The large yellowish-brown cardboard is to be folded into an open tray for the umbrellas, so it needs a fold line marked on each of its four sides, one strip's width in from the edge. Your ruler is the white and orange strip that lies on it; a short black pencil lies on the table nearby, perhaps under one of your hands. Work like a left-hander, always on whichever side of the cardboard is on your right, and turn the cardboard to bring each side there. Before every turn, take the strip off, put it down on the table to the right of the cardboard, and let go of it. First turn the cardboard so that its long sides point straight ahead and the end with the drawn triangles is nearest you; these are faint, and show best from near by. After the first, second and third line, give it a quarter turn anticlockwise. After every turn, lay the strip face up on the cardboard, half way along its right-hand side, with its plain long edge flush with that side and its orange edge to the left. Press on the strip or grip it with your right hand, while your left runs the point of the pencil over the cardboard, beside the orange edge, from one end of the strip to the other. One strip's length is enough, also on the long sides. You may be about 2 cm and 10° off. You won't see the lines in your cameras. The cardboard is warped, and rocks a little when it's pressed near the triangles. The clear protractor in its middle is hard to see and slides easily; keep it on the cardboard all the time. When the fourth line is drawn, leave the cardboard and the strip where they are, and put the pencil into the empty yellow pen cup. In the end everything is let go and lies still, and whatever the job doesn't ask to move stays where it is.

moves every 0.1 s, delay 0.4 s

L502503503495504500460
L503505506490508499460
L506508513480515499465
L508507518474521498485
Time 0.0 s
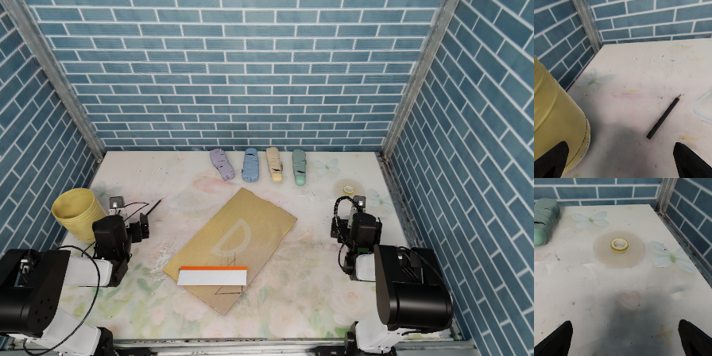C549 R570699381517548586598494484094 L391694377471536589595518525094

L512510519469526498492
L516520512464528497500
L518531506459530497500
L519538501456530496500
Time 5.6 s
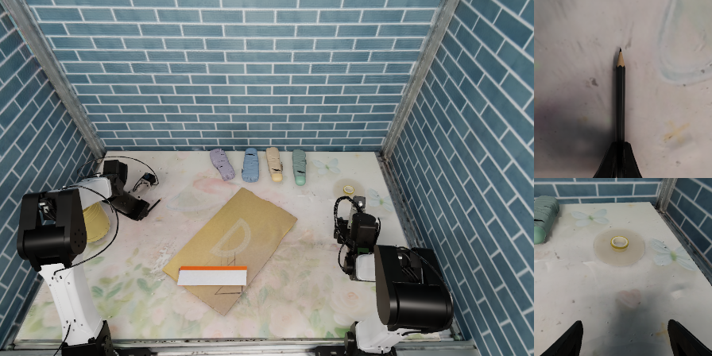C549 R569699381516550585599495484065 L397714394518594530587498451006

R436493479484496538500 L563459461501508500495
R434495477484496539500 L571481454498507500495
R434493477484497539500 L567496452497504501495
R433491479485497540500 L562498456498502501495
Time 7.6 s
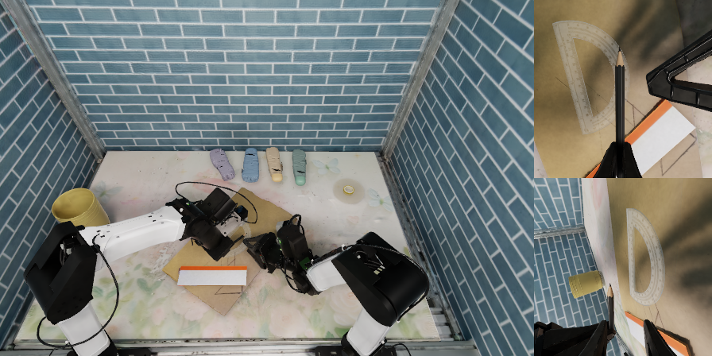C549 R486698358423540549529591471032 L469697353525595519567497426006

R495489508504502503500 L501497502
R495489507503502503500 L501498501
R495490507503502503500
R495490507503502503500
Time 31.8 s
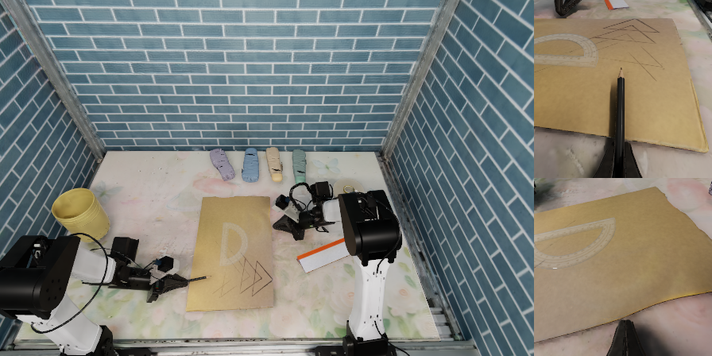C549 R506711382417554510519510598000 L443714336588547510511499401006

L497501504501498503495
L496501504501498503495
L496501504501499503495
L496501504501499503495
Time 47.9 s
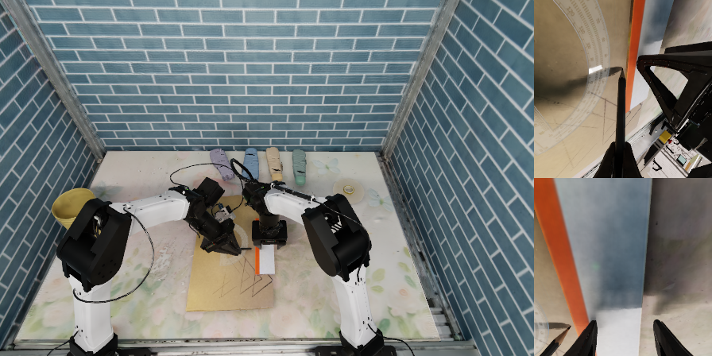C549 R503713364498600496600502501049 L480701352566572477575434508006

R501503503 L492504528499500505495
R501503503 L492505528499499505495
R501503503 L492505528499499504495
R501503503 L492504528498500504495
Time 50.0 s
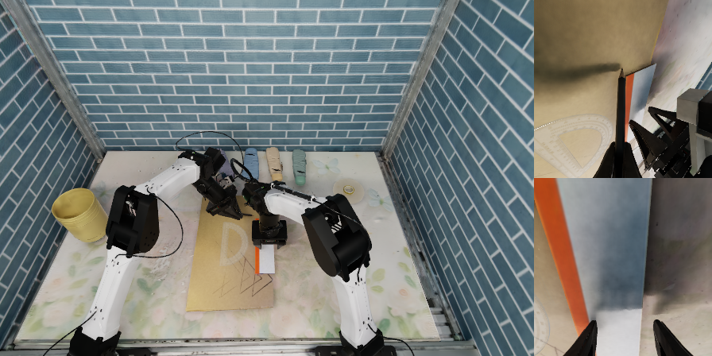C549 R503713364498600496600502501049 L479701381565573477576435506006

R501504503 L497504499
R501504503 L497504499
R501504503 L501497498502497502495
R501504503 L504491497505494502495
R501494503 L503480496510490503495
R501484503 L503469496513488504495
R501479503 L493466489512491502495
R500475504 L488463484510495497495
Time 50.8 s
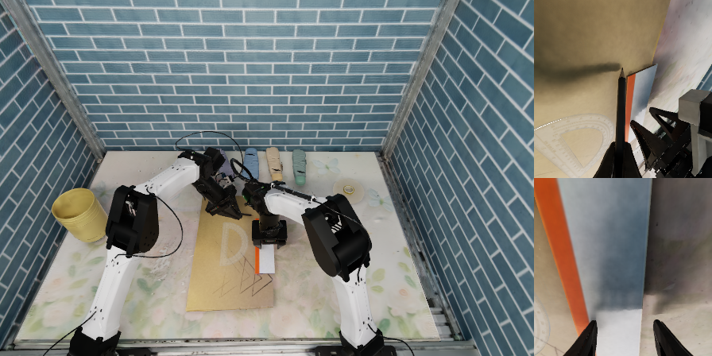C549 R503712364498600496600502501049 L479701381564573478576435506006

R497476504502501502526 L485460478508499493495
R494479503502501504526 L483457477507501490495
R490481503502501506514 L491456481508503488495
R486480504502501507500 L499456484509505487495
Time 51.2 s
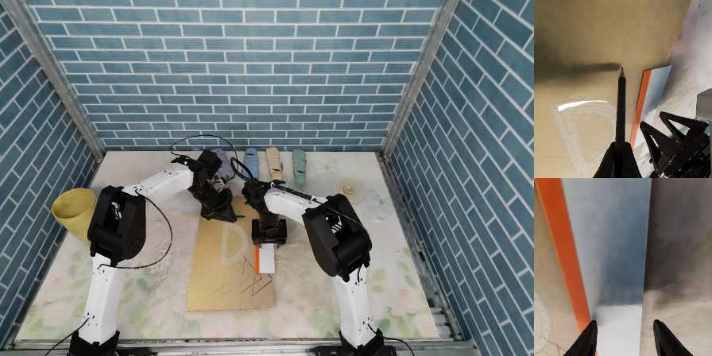C549 R503711364498600496600502501049 L473700377557582489582444511006

R487480504502501507500 L510459491509506486495
R490481505502501506500 L516463495509507486495
R494483503502501504500 L519465497508507486495
R494483503502501504500 L519466497508506486495
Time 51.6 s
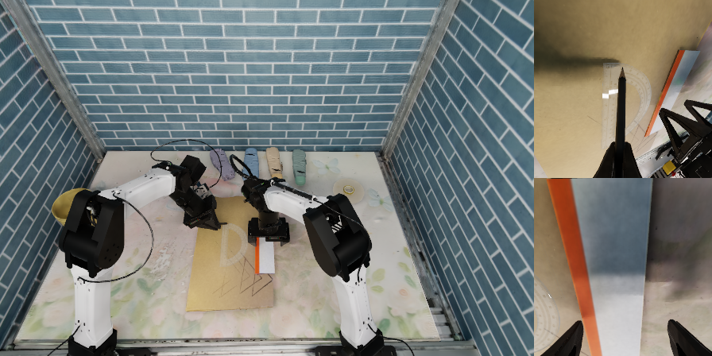C549 R502710365497600496600503501075 L462698370553584491584449517006

R494484503502501504500 L520466498508506486495
R495484503502501504500 L520466498508506486495
R496485503502501503500 L519467498508506486495
R497487501 L518473498506505487495
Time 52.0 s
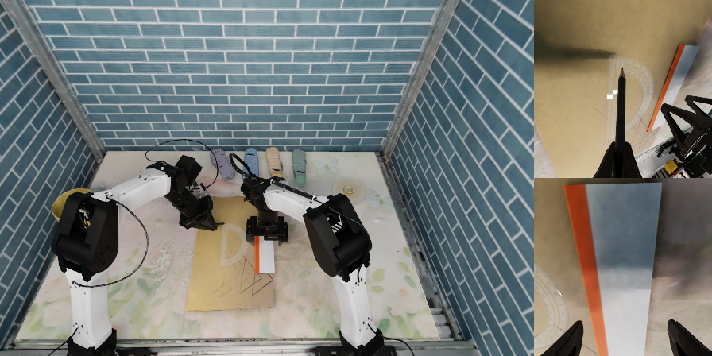C549 R501709365495600496600505501075 L461697369553585492584449516006

R499491500 L514482497502504490495
R500496499 L511493497499502493495
L507499497498501496495
R501502500 L505500498
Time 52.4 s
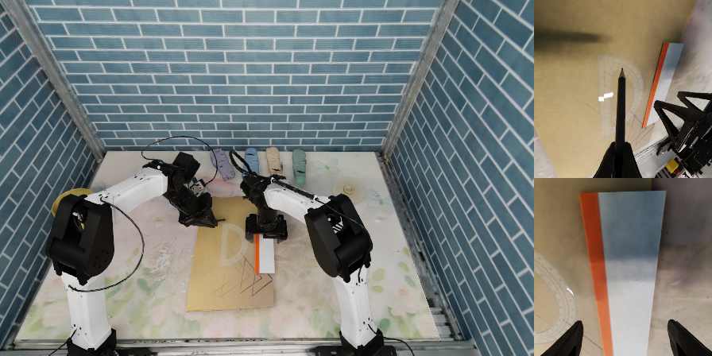C549 R499707366492600497600508501075 L462692369556582496582444511006

L502502499
L500503499
L499503500
L499503500
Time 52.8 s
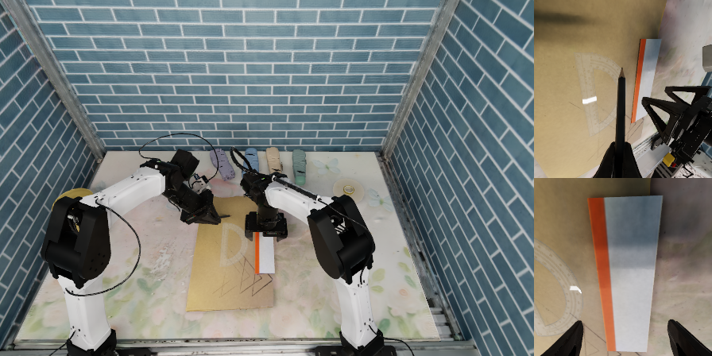C549 R499705366492600498600508501075 L465688369562578496578438507006

L499503500
L499502500
L499503500
L499502500
L499502500
L499502501
L499502501
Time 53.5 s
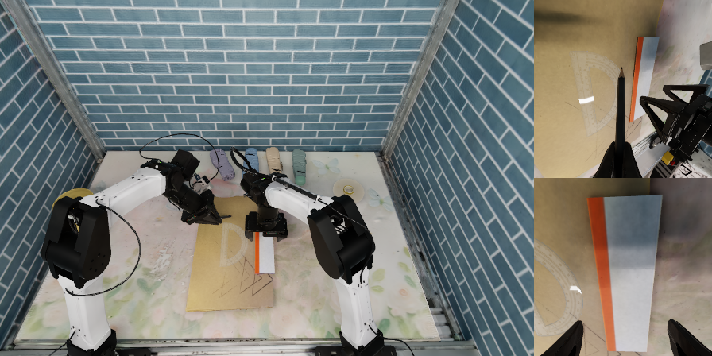C549 R499705366492600498600508500075 L465688369563578495578438507006

L499502501
L499502500
R500507502
R501512504
R502518505499499499500
R502523506
R503524504
R502522502
R502520500
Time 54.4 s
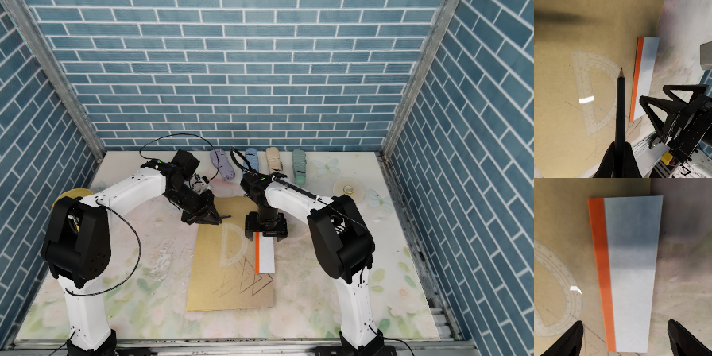C549 R499705366492600498600509500075 L465688369563578495578438508006

R502521498
R502518498
R503515497
R503511497
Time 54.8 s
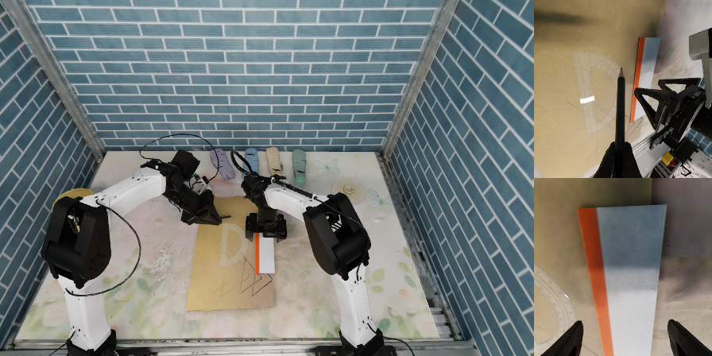C549 R499709368492600498600508499075 L465689369562578495578438508006

R503510497
R503510496499498498500
R503510496498498498500
R503509496
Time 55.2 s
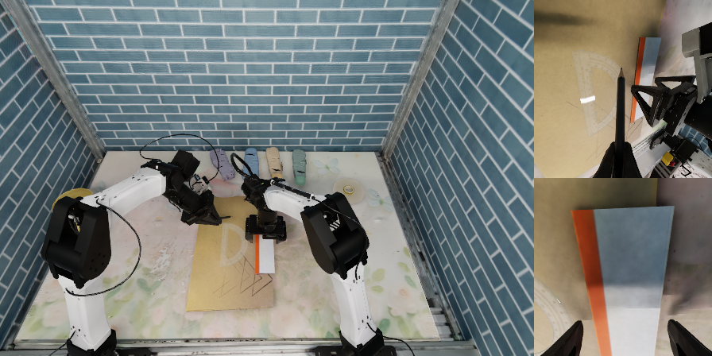C549 R499712369491600499600509499075 L465689369562578495578438508006

R502506498
R502503498
R502503498
R502503498
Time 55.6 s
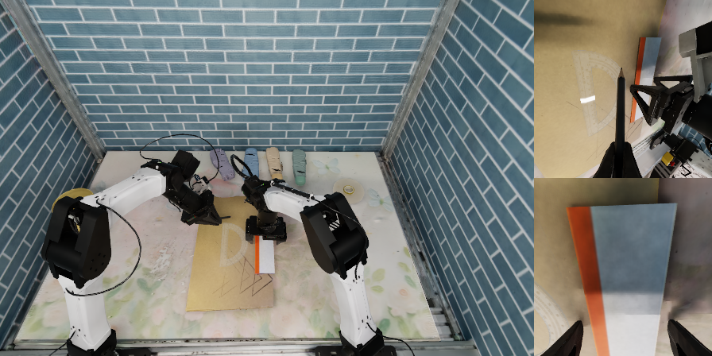C549 R499713368492600498600508500075 L465689369562578495578438508006

R502502498500500499479
R502502498500500499479
R503502499500500498488
R505502498500500497495
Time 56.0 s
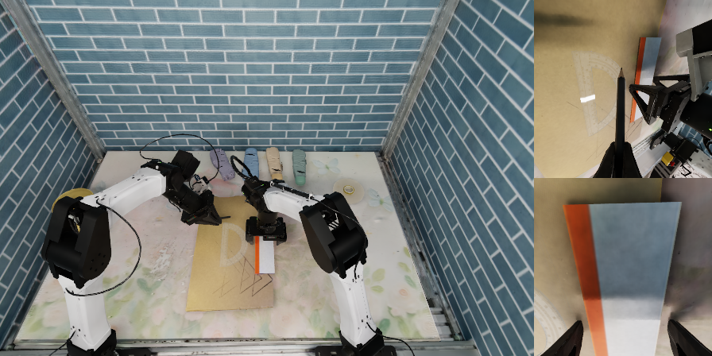C549 R499714368492600498600508501075 L465689369562578495578438508006

R505502498500500497495
R506502499500500497495
R506495499500501497505
R506489499
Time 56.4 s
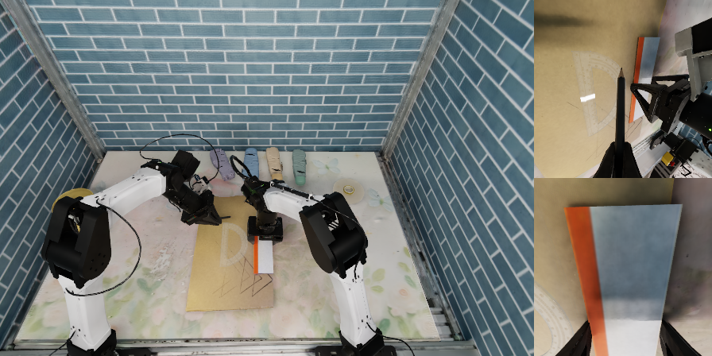C549 R498714368490599498599510502058 L465689369562578495578438508006

R517474497500500497500
R529460496500500497500
R549460494500500496500
R561463495502500498500
R567472493503499498500
R567480493503498497500
R565483495504497498500
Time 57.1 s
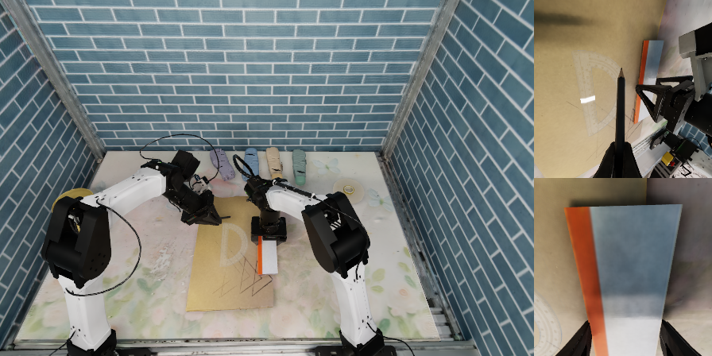C549 R503712367493600495600507501058 L465689369562578495578438508006

R563483497505496498500
R563487499506495499500
R561492501507495499500
R539503504507494499500
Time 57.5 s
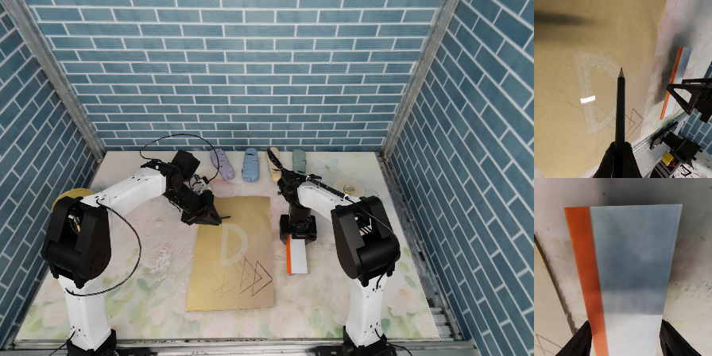C549 R523708365496600494600504498058 L465689369562578495578438508006

R518510507507494500500
R501509511508494500500
R496508513507496501500
R496503513506498501500
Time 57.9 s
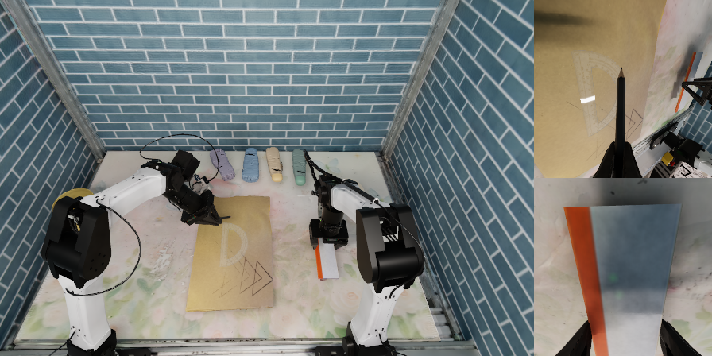C549 R547709361498600492600502496058 L465689369562578495578438508006

R496499511505499501500
R497495509504499501500
R497495507504499501500
R497494506503499501500
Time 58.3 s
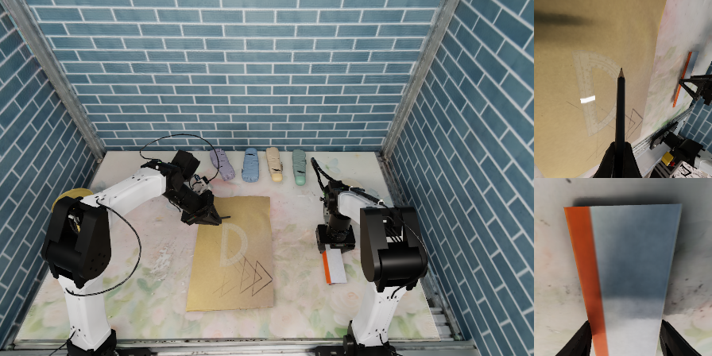C549 R551714361499600494600501500058 L465689369562578495578438508006

R497494506503499501500
R497494505
R497494505
R497494505
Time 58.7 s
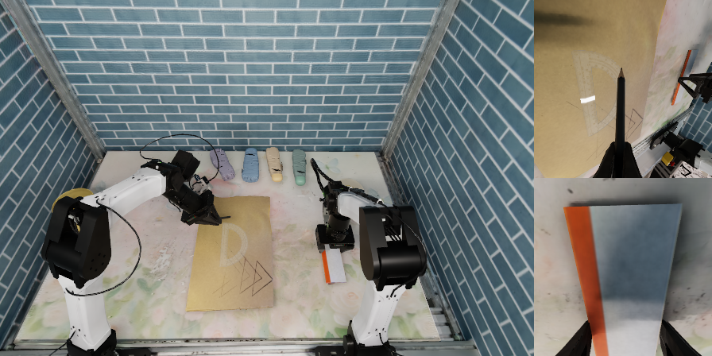C549 R551714362498600495600502500058 L465689369562578495578438508006

R498494505
R499494505
R499494505
R499495504
R499496502
R500499501
hold
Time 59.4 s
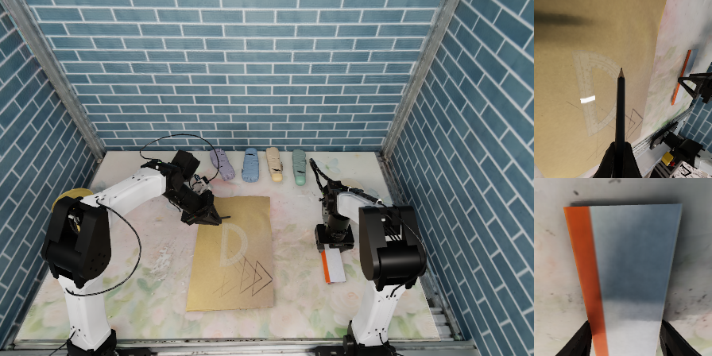C549 R550714362498600496600502501058 L465689369562578495578438508006

hold
hold
R500504499
R500507500
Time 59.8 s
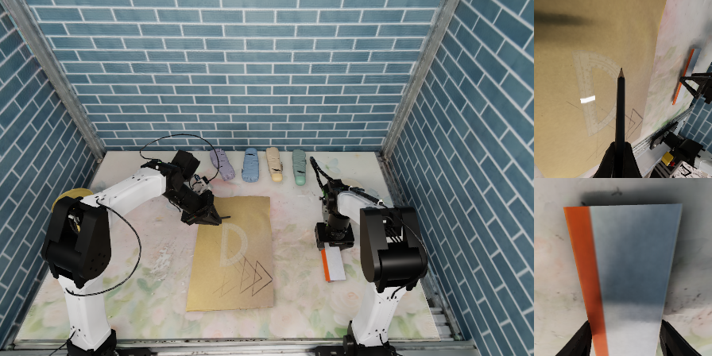C549 R550713363498600497600502501058 L465689369562578495578438508006

R500507499499500500515
R500507498499500500515
R500507496498500500511
R500507496
R500507495
R500507495
R500496495
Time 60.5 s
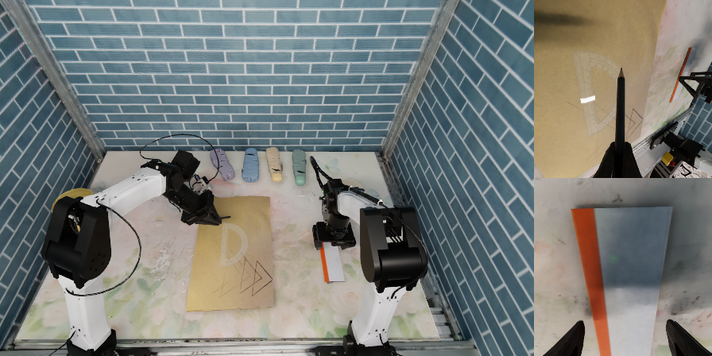C549 R550713364498600499600502502072 L465689369562578495578438508006

R500485495
R500474496499499500500
R500464499501498501500
R488462505510486508500 L495502495507505499495
R477465511518475515500 L490504490513509498495
R465477516523467520460 L481506480526518496495
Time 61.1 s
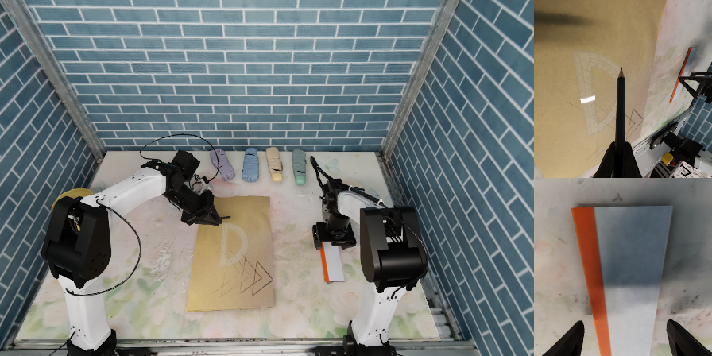C549 R550713364498600498600502501073 L465689369562578495578438508006

R458489520525462522460 L476498478540525493495
R453497525527460524460 L473492481550529490495
R450498529530459525465 L474491486556532488495
R448495532533459526475 L476493487557534488495
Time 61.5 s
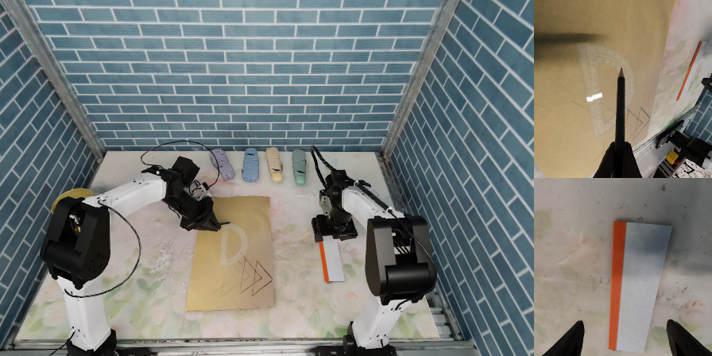C549 R546702366490599507598509515064 L463694364562578493579439504006

R448493534534459527500 L478494486557535488495
R447495533533458527500 L479494485558536488495
R447496531533458527500 L480493483559537488495
R449498528534458527500 L482498483559537488495
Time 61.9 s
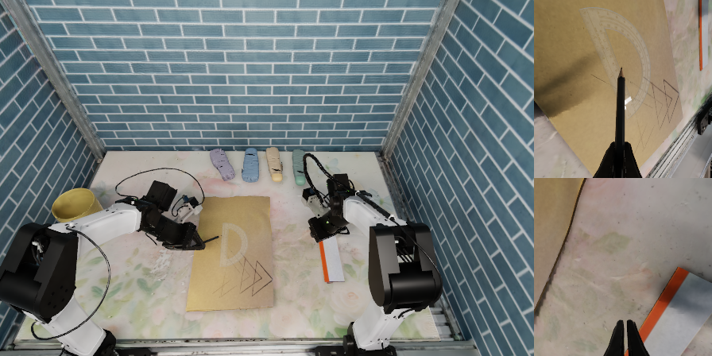C549 R536702369466592518585522548003 L454698354565576503573439470006

R449497529535458528500 L484503483559538489495
R462501523528470521500 L493508491547530491495
R475508514520481515500 L501512497535522493495
R487508505513490509500 L506510502524514495495
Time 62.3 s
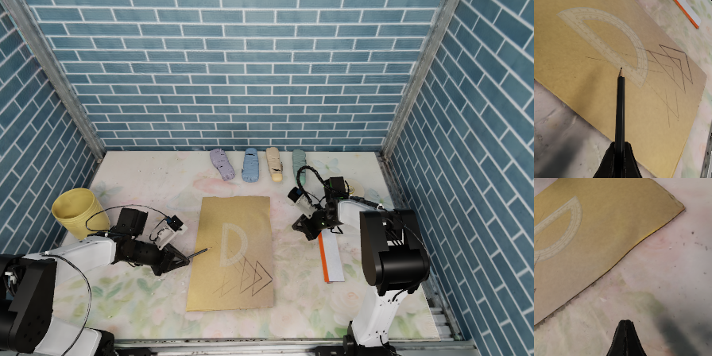C549 R521704377437575522554522581000 L443703346574566514553456427006

R492509503508494507500 L505506505517509495495
R495510500504497505500 L504502507513505496495
R496512497502498504500 L503501506510504496495
R497512496500498503500 L503501504508503496495
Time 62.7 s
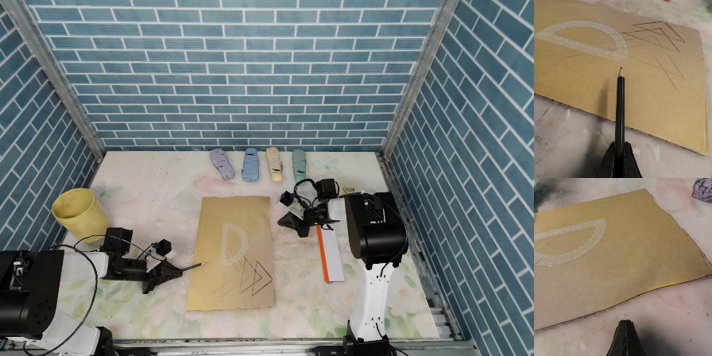C549 R510709384418555514522508597000 L439711341583554516527487405006

R497511497500498503500 L503500503506503496495
R497508497499498503500 L502500501504502497495
R497505497499498503500 L500500499503501499495
R497504496499499503500
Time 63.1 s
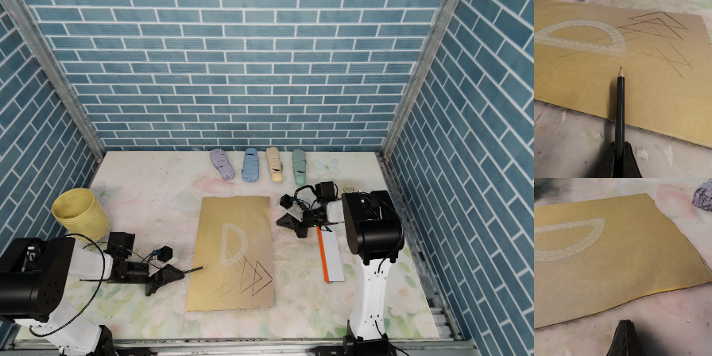C549 R509712385416552515520502598000 L439714342584552517522495403006

R498504496499499503500
R498504496499499502500
R498504495498499502500
R498504496498499502500
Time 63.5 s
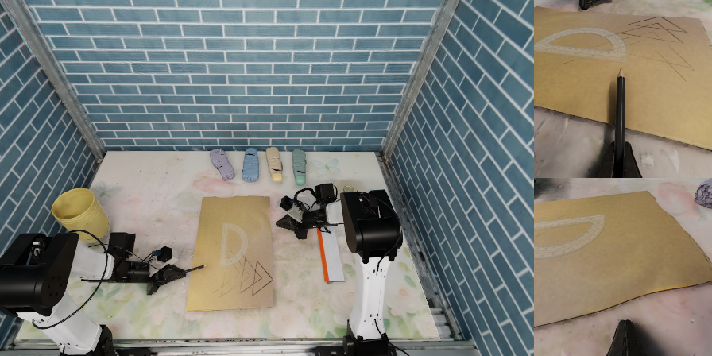C549 R509713385416552515519502598000 L440714343586549517521498402006

R499504496
R499504497
R500504497
R501504497
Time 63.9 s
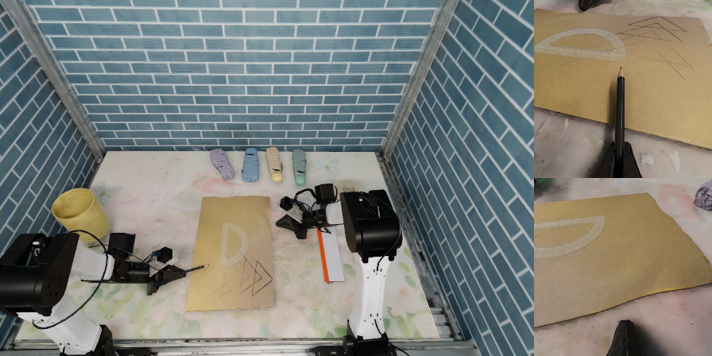C549 R509713385415551515519501598000 L440714343586548518521499402006

R501504498
R501503498
R501503498
R501503498
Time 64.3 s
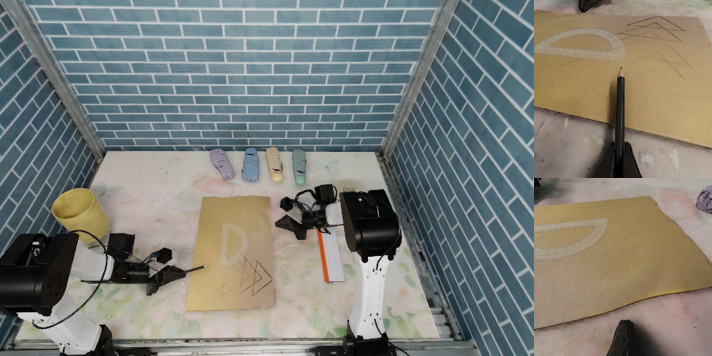C549 R508713385414549514517501598000 L440714343586548518520500402006

R501503498
R501503498
R501503498
R501503499
R501503499
R501502499
R501502499
R501502499
R501502499
R501502499
R497502500 L504500500
R494501501 L507500498
R490500505 L511500494500501500495
R486500508 L514500492
R482500515 L516500489500505500495
R481500521 L518500487500508500495
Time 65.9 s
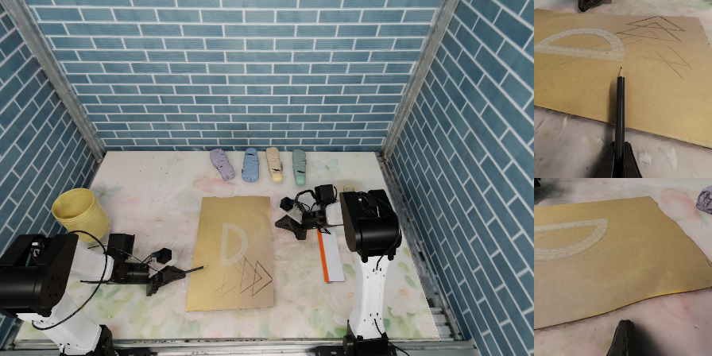C549 R508713385414549514517501598000 L440714342586548518521499402006

R480500525 L519500485500510500495
R479501525 L520500483500511500495
R475500523 L521500482500511500495
R472500522 L521500482500510500495
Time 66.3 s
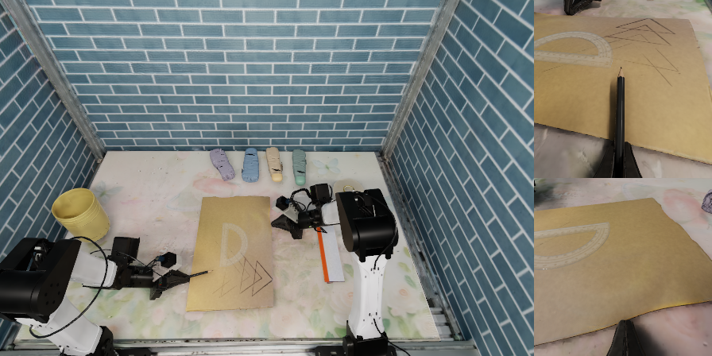C549 R504713385414549512516504599000 L444714339586548515517499401006

R469500519 L522500483501509500495
R467500517 L522500486501507500495
R467501515 L523500489501505500495
R465501513 L524500492
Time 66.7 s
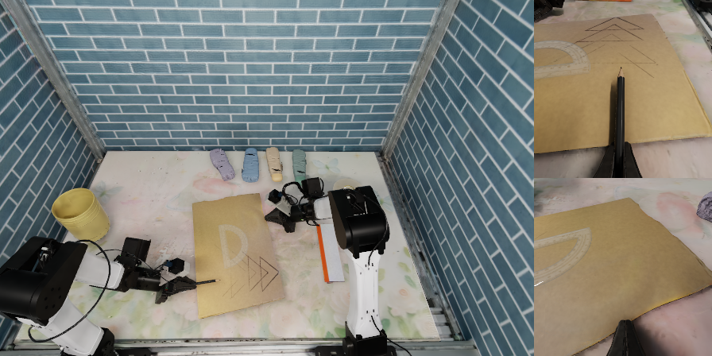C549 R499713391414549513517504598000 L449714334587549506507499400006

R464501510 L525500494
R463501508 L525499497
R462501505 L525500500501495500495
R462500503499499501500 L525500503501492500495
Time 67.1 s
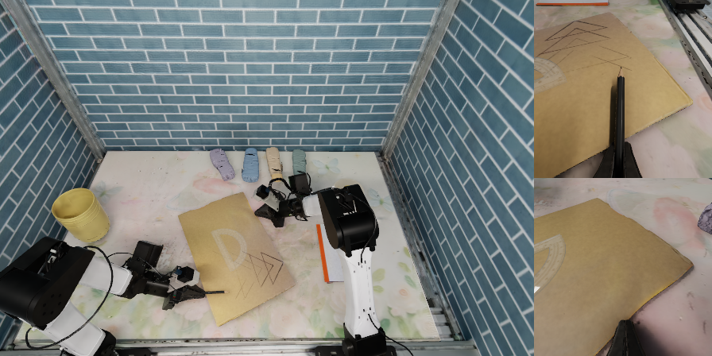C549 R490713396415551514518502598000 L457714327587548495495498400006

R462500500499497501500 L525499505502490499495
R462501498499495502500 L525499507501487499495
R463501495498492502500 L524499509501484499495
R463500492498490502500 L524499511501481499495
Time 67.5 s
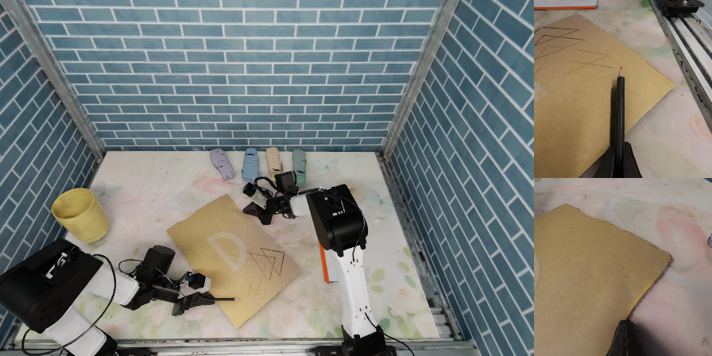C549 R479713398415551514518502598000 L465714323587549493493498400006

R463500488498489501500 L523499512501481499495
R464501485498488501500 L522499513500480499495
R464501482499489501500 L521499515500483499495
R465501481499491502500 L521499516501486499495
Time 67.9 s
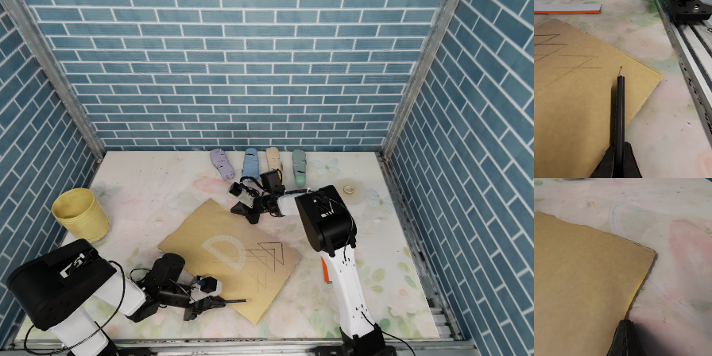C549 R469713398415551511513501599000 L472714322587549500501499400006

R466501479499493502500 L521499518501487499495
R465500478499493502500 L521499518501487500495
R465500477499494502500 L520499518501486500495
R466502475498494502500 L519499519501485500495
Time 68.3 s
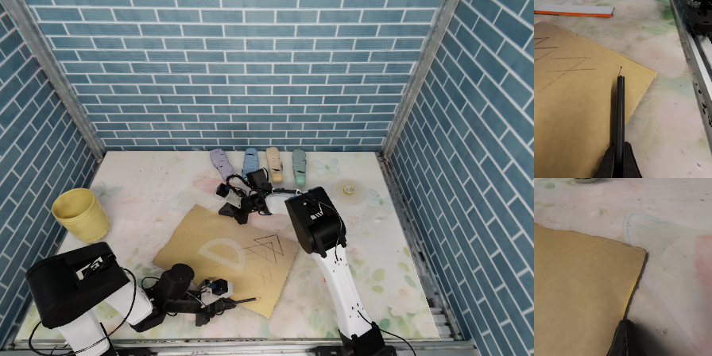C549 R459713395415552503505502600000 L479714321587549510512499401006

R469502475498494502500 L517499519501486499495
R473502476497494502500 L515499520502486499495
R480503481497494501500 L511500517502488499495
R485504485497495501500 L509499515502490499495
